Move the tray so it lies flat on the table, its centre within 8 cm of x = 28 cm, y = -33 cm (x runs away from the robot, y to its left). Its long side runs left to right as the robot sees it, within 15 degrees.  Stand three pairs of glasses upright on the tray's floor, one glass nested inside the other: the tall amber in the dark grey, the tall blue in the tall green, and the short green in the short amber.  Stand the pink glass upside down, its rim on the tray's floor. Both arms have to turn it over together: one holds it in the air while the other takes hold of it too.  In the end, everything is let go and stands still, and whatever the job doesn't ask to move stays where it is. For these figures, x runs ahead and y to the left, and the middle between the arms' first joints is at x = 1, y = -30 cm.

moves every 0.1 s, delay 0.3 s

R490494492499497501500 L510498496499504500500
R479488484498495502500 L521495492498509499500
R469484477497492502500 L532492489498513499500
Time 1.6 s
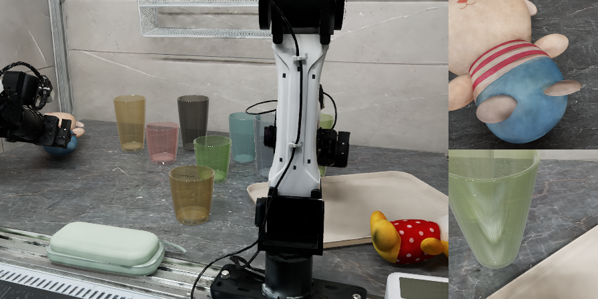C518 R548576483539536585592493461093 L394584531502547588599510493092

R463485475496491503500 L537488487499515498500
R462495472493491504500 L539489487498516499500
R472506476491494503500 L529492491498512499500
R473510474490495503500 L529490491498512500500
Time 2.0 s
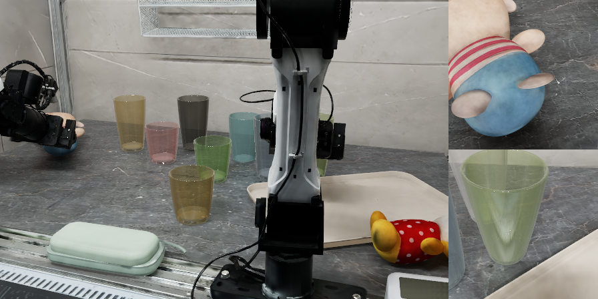C518 R543569479535535587593494465093 L399583528508549587598510485092

R472511472490495503500 L533488491499513499500
R467506468491494503500 L539485489499515499500
R477505474492496502500 L532486493500512499500
R478509473491497501500 L531486493500512499500
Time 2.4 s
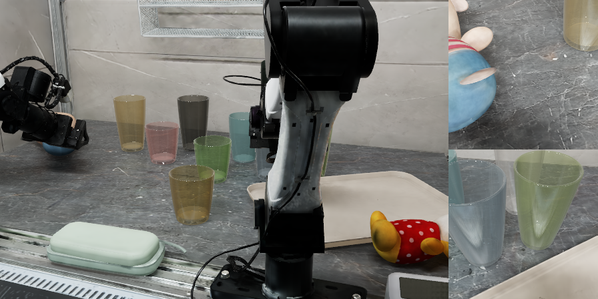C518 R532566472525538589597496474093 L409583524520552583596508472092

R477510472490497501500 L533486491499513499500
R469505469492495501500 L539484489499516499500
R479500476495498501500 L532484492500513499500
R481500476495499501500 L532485491500513499500
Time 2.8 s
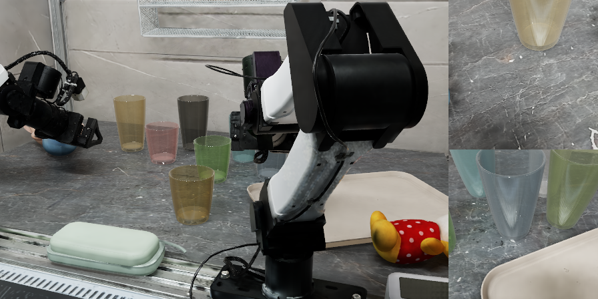C518 R522566464516543589599497483093 L418581520530554579591507460092

R480498476495500501500 L534486489500514500500
R473497472495497502500 L540484487499516499500
R482496478497500501500 L533484491500513499500
R485498479498502501500 L532487490499513499500
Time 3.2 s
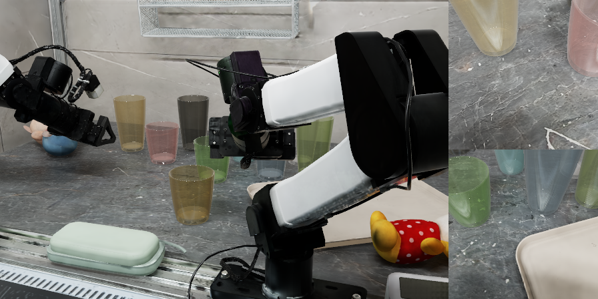C518 R512567456507548587600498493093 L428579517540556572586506448092

R483500477497501501500 L534490488498513500500
R476500474497499501500 L540490485498516501500
R484498481 L533491489499513501500
R490499485499503501500 L533490488499514501500
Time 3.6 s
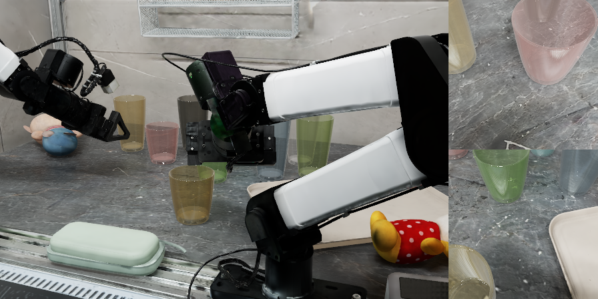C518 R501568448499553585600499501093 L438576513550556566578504438092

R491500486500504501500 L536491486498515501500
R487499485500501501500 L542489484498517501500
R488498488 L545488482498518501500
R493496492501503502500 L544489482498518501500
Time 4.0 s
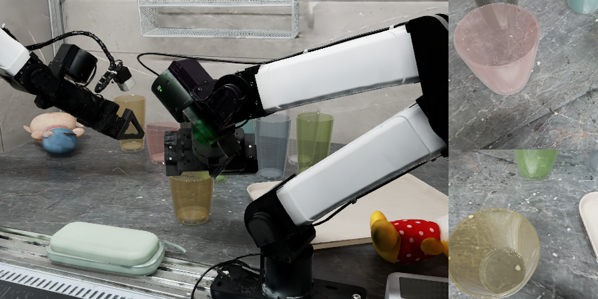C518 R493570441494557582600500507093 L448574510557559558569503428092

R495495495502503502500 L541490482498517502500
R497493497503502502500 L530493487498513501500
R498492499503502501500 L525493488498511501500
R500492500503502500500 L522495490499510501500
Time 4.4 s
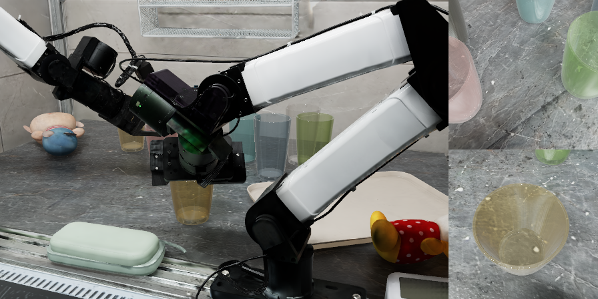C518 R488572437492559580599500510093 L461571505565560546556502417092

R500492501503502500500 L523494490499510501500
R500492501503502499500 L522493490500510500500
R500492501503502499500 L518493492500508500500
R500491501503501499500 L516493493500507500500
